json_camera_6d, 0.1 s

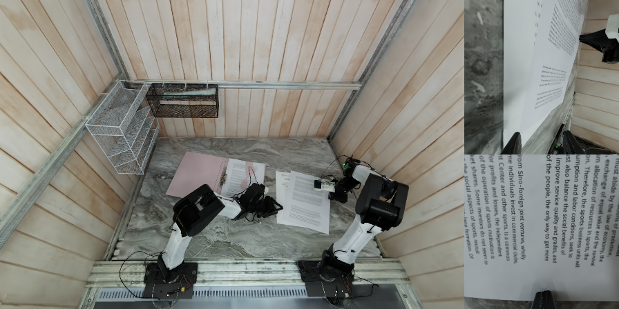R 490 218 942, -10 62 78, 33 -72 61, 0. L 212 254 876, 88 24 41, 46 -61 -65, 37. Camera 876, 1 -65 -76
{"right": {"position": [0.490, 0.218, 0.942], "rotation": [-0.939, -0.318, 0.135, 0.331, -0.716, 0.614], "gripper": 0.000}, "left": {"position": [0.212, 0.254, 0.876], "rotation": [-0.091, -0.759, 0.645, 0.464, -0.605, -0.647], "gripper": 0.037}}

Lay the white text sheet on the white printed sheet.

{"right": {"position": [0.487, 0.226, 0.947], "rotation": [-0.938, -0.329, 0.114, 0.325, -0.713, 0.621], "gripper": 0.000}, "left": {"position": [0.216, 0.260, 0.889], "rotation": [-0.111, -0.753, 0.648, 0.467, -0.615, -0.635], "gripper": 0.038}}
